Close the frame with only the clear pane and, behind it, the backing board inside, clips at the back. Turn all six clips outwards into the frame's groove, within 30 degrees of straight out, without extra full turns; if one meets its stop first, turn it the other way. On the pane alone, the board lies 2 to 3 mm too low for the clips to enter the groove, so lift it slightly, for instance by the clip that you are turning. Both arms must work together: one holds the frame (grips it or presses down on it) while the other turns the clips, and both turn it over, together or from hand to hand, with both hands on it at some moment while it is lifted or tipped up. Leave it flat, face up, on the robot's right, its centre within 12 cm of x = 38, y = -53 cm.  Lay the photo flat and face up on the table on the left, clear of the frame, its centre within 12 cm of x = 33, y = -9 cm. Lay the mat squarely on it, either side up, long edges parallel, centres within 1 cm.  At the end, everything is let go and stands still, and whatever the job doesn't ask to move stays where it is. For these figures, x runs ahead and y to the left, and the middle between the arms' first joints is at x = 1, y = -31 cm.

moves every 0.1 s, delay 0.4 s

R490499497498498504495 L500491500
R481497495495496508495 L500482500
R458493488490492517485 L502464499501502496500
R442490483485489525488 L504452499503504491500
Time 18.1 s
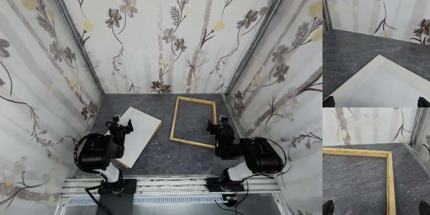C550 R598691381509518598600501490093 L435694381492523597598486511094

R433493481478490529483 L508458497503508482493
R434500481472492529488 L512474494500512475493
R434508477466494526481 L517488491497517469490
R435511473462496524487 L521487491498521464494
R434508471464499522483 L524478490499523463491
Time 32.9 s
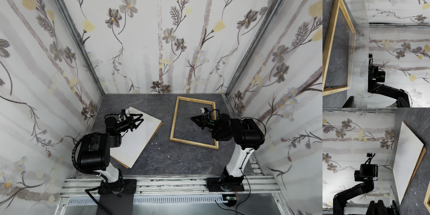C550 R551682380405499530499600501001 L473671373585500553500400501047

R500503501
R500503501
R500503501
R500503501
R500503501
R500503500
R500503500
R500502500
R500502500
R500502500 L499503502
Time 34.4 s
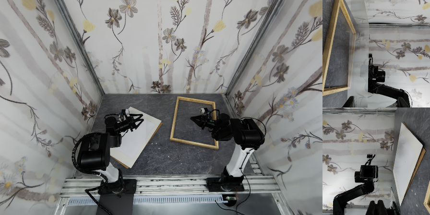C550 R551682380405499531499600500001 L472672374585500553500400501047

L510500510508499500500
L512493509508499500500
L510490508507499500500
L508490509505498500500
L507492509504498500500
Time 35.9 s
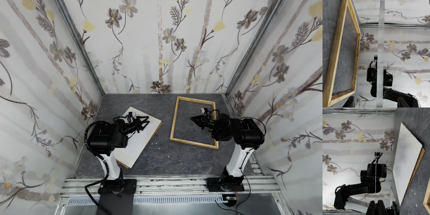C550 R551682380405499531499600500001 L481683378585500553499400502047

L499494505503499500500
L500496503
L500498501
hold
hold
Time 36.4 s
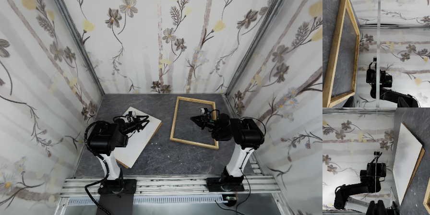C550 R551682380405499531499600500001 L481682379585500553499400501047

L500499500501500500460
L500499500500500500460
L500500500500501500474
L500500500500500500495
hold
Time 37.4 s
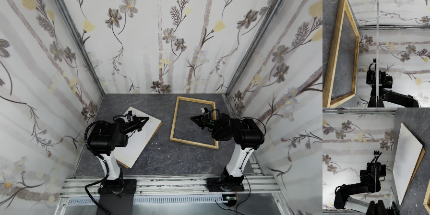C550 R551682380405499531499600500001 L481681379584499554499400499001

R500501499500500500537
R500501499500500500524
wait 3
R506501497
R511501495
R524498492501502499500
R534496489501504498500
R537485493506511494500
R535472497511517490500
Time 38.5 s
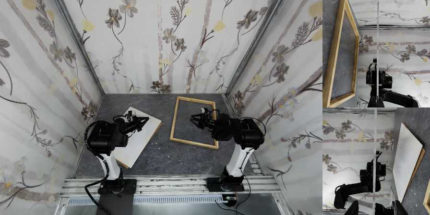C550 R552682380405499531499600501037 L481681379584499554499400500001

R533463503515523482500
R536464509514529476500
R539472513509532469495 L507500504500501501500
R544477517505533464495 L514501507500502502500
R545480518500530458495 L531504517499504504500
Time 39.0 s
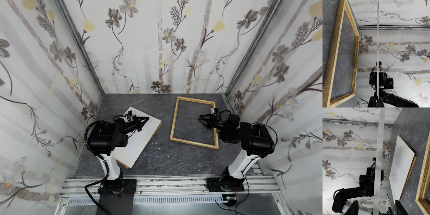C550 R566676379410501544506599508037 L481681379584499554499400499001

R545484514495527455500 L542511525497505506500
R545488509489522451500 L548518531495505507500
R545489504486519448500 L548524532493504509500
R538493499485513455500 L548527533492503510500
R529502495484509463500 L550527534492504510500
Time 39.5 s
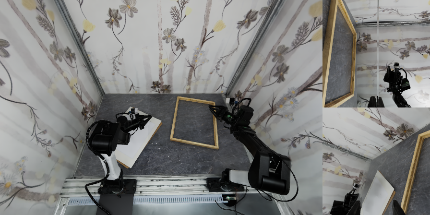C550 R579657385436518575548585520032 L487678382587498550500400495001

R519515491485505477500 L549528533492504510500
R511516490489503486500 L547531531492504511500
R506509491494502493500 L540533526493503511500
R502500494498501496500 L536534523493503510500
R500495497 L533535520494503509500
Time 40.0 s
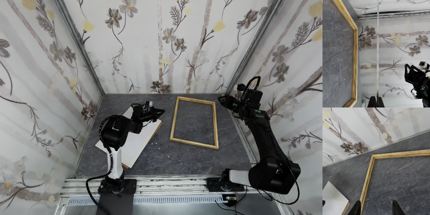C550 R593647391470549582587549502032 L510680395591504541507400496001

R499493497 L532535520494504509500
R499492498 L525530515495503508500
R500492499 L518525510495503507500
R499492500 L508519504496502505500
R499493499 L503515502497501504500
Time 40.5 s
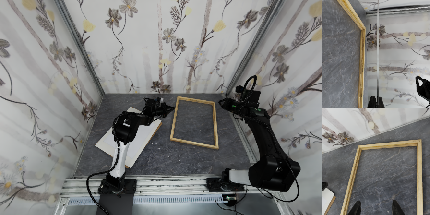C550 R595652389476558578591541497032 L527687406593514535515401498001

R499494499 L500513500498501503500
R500496499 L500511499498501502500
R500497499 L500510500
L500510499
L500509499
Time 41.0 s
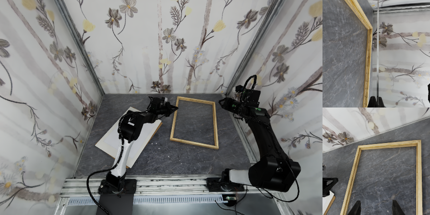C550 R595651389477558578591541497032 L533691410593519533520402501001

L500506499
hold
hold
L501498500
hold
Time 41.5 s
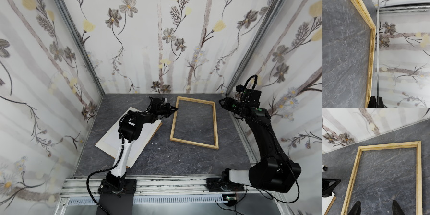C550 R595650388477557579591541497032 L533694410592521532521402502001

hold
hold
hold
hold
hold
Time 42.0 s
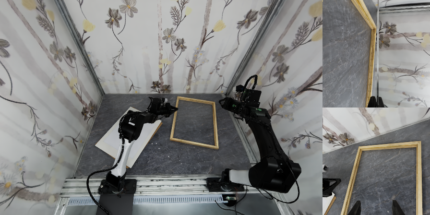C550 R595650388477557579591541497032 L533694410592521532521402502001

hold
L500503500
L500505500
L501511500
L502514501
L505513503
L507508504
L509500506503500499500
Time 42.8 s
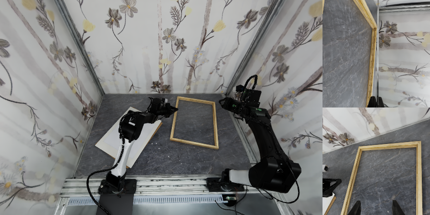C550 R595650388477557579591541497032 L533695410592521532522402503001

L509498506
L507500505
L505503504502499499500
L502508502502499498500
L501510501503499498500
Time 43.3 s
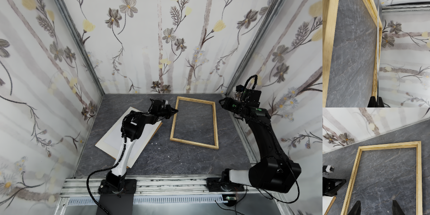C550 R595650388477557579591541497032 L535701411593522531522402503001

L500509501504499497500
L499509500504499497500
L500508499503498497500
L501508498504498498500
L502506497504498499514
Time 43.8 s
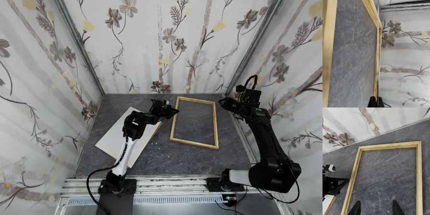C550 R595650388477557579591541497032 L536703412593520530520402501001

L503505496504498501508
L503504495504498503512
L502505494503498506505
L501507495503497512512
L501507496504497517508
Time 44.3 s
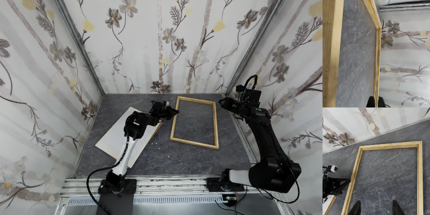C550 R595650388477557579591541498032 L537705412594517531517402500007

L501504496505497522508
L501496498507498525505
L501494499509498528507
L500496500509498529505
L498498499508498530507
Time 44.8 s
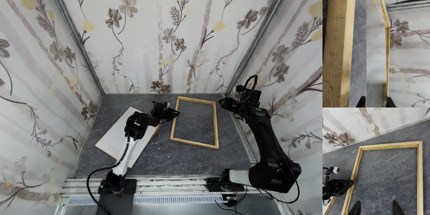C550 R595650388477557579591541498032 L538710411591526532528404498023

L497499498508499530505
L496500497507499530506
L495502496507498530500
L494501496506498526500
L493501496505499522500
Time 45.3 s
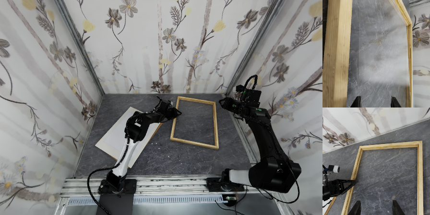C550 R595650388477557579591541498032 L540711411580550534555417491033

L491499497503499515500
L489497498501499510500
L487493500500499507500
L486486503500499505500
L485480506501499504500
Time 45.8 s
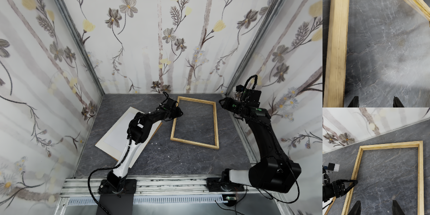C550 R595650388477557579591541498032 L541712411563567539576437485038

L485477506502499503500
L485478506502499502500
L487478504
L491477503
L493477502
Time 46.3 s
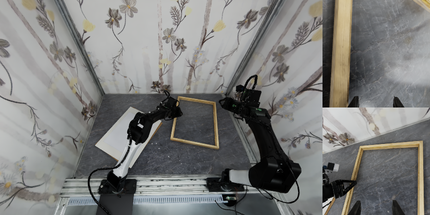C550 R595650388477557579591541498032 L539711411560571537579441485038

L493478501
L493479501
L493479501
L494481501
L496486501
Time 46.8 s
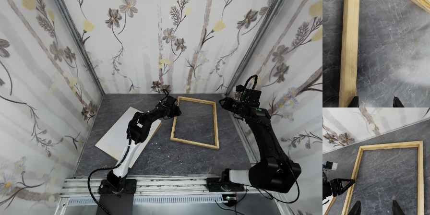C550 R595650388477557579591541498032 L537711412559572537580442485038

L498495500
L498504499
L498510499
L498511499
L499511498
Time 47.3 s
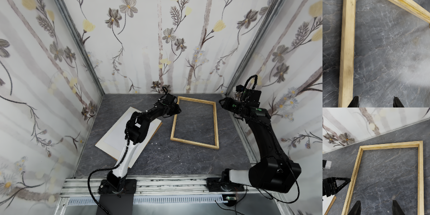C550 R595650388477557579591541498032 L536704412560570539580442484038

L499510498
L499510498
L499509498
L500508499
L500507499
L500506499
L500506499
L501509500
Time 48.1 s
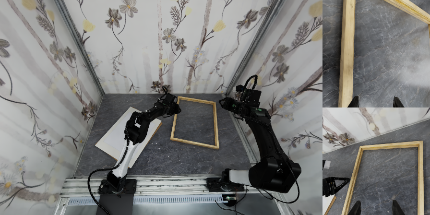C550 R595650388477557579591541498032 L536703412559570540580442484038

L502512500
L503517501499501502485
L505520503500501502485
L506519504501501501481
L508515506502501500489
L509514504501501500490
L509516502
L509518500
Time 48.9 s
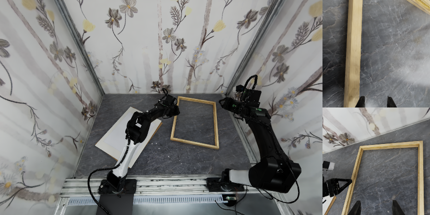C550 R595650388477557579591541498031 L535709412558572538581443485021

L509519498
L508521496499501502494
L507524495498501503494
L506522494497501502500
L505524493497501503500
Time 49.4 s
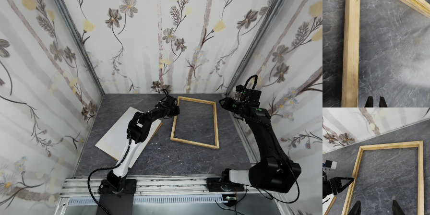C550 R595650388477557579591541498031 L537711414559570540580443483007

L505527493496500503500
L505528492496500503500
L504529492495500504500
L502529491494500504500
L500529491494500505500
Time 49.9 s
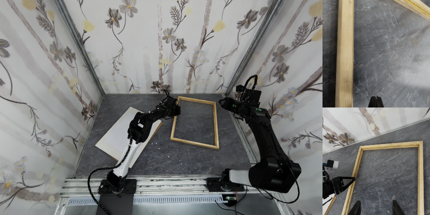C550 R595650388477557579591541498031 L539711415560568542579442481000

L499529490493500505500
L499529490493500505500
L499529490493500505500
L497528489493500505500
L496528488493500505500
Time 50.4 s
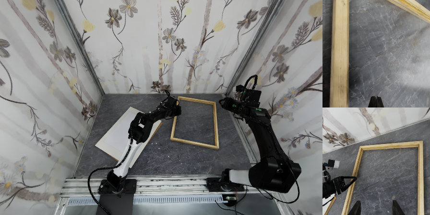C550 R595650388477557579591541498031 L541711416561567543579442479000

L495527489493499505500
L495526489493499505500
L495526489493500505500
L494526489493500505500
L494526489493500505500
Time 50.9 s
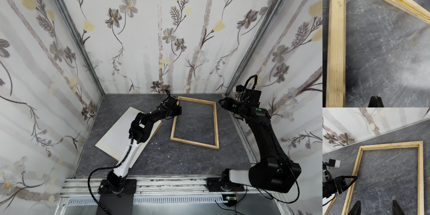C550 R595650388477557579591541498031 L542711416561567543578442479000

L494526488493500505500
L494526488493500505500
L494526489493500505500
L494526489493500505500
L494526488493500505500
L500500500500500500500
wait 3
L498497500
L497492500
L496488500
L494483500
L494481501
L493480501
L491479498498500498514
L489479495497499495506
L483478485491498490506
L476479477486496486500
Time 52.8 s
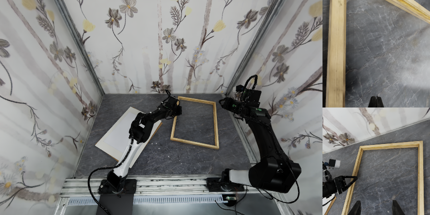C550 R595650388477557579591541498031 L542711416561567542579442480000

L472476470482495480510
L471475467479494477508
L472475467479494475511
L475475469480494475508
L478477472484495477510
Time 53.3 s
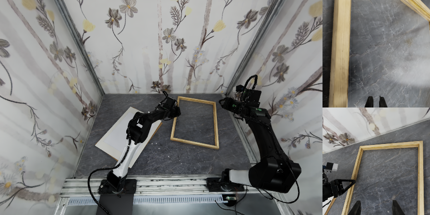C550 R595650388477557579591541498031 L538710410565566538574434486008

L480477475488497479506
L500500500500500500500
L500500500500500500500
L503500511502500504500
L498500504502499503500
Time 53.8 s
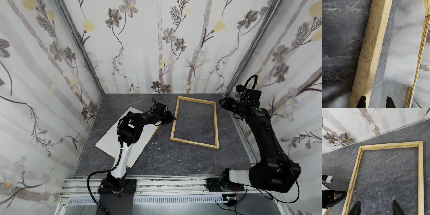C550 R595650388477557579591541498031 L529712398576559527559420510024

L496500502
L496500502
L496497502501499502507
L496494502501499502507
L495494502501498500500
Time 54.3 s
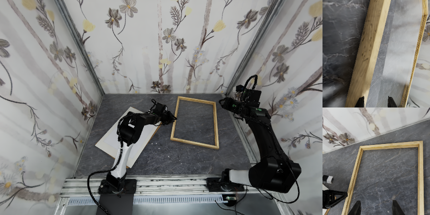C550 R595650388477557579591541498031 L529711397578557526556418512025

L495495501501498498500
L495494501501498495500
L494493501501497491500
L495492501501497488500
L495491500501497486500
L496490500500498485500
